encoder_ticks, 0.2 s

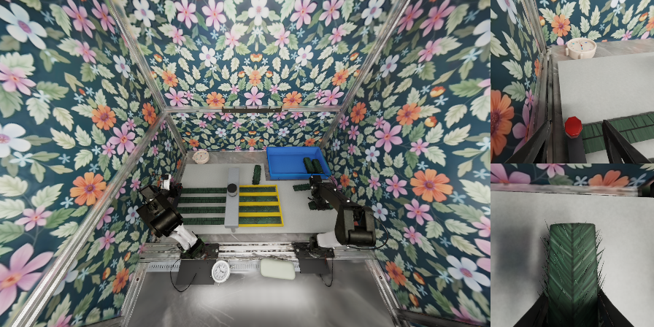R joints -5 82 47 -51 28 82, 225 -408 63, -1 -49 -87, -100 -4 3, 38. L joints 48 96 46 12 52 31, 357 509 109, 89 -17 -43, -17 -98 2, 58. Camera -119 63 898, 63 0 -77, -1 -100 0
1991,2983,2588,1473,2366,2976,38,2597,3145,2567,2187,2638,2397,58

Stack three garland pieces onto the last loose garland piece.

2057,3035,2671,1424,2391,3033,24,2597,3145,2567,2187,2638,2397,58
